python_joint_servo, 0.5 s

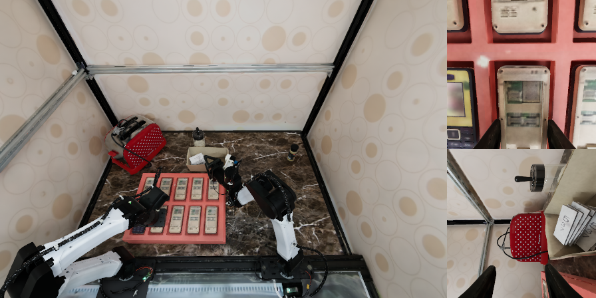R joints 36 119 49 70 -4 90, 422 14 138, 77 64 -1, -1 0 -100, 56. L joints -36 62 37 -52 -10 -35, 174 211 69, 28 1 -96, -2 -100 -1, 47. Camera -129 -55 885, 64 -1 -77, -1 -100 0
right.servo_j([0.629, 2.079, 0.857, 1.217, -0.077, 1.566])
right.gripper.move(0.056)
left.servo_j([-0.634, 1.084, 0.646, -0.913, -0.175, -0.604])
left.gripper.move(0.047)

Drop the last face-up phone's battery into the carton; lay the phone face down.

left.servo_j([-0.629, 1.067, 0.646, -0.928, -0.174, -0.599])
left.gripper.move(0.062)
